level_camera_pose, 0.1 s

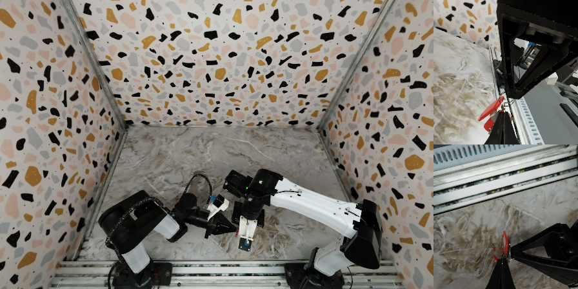R 96 718 236, -16 97 -20, -96 -11 24, 2. L 69 746 242, 96 6 -27, -21 -48 -85, 2. Camera 875, 1 76 64, 100 -2 0
R524679309484597480404489524002 L517687310596506473479452415002

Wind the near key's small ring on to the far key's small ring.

R524680309481595475404488527000 L517686312595506470473466410000
